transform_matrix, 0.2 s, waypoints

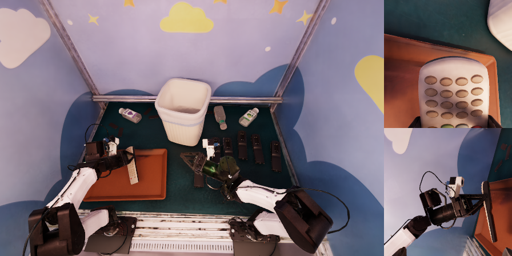R 229 -6 232, 39 92 2, 26 -9 -96, 77. L 286 282 112, 60 -38 -70, 8 -85 53, 49. Camera -123 -55 895, 61 3 -79, 4 -100 -1
right matrix: 0.884 0.257 0.391 0.229 -0.381 -0.092 0.920 -0.006 0.273 -0.962 0.016 0.232; gripper: 0.077
left matrix: 0.794 0.080 0.603 0.286 0.373 -0.847 -0.379 0.282 0.480 0.526 -0.702 0.112; gripper: 0.049

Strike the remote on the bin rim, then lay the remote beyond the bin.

right matrix: 0.851 0.342 0.400 0.231 -0.420 -0.017 0.908 -0.006 0.317 -0.940 0.129 0.268; gripper: 0.078
left matrix: 0.696 -0.029 0.718 0.297 0.491 -0.711 -0.504 0.243 0.525 0.703 -0.480 0.152; gripper: 0.006
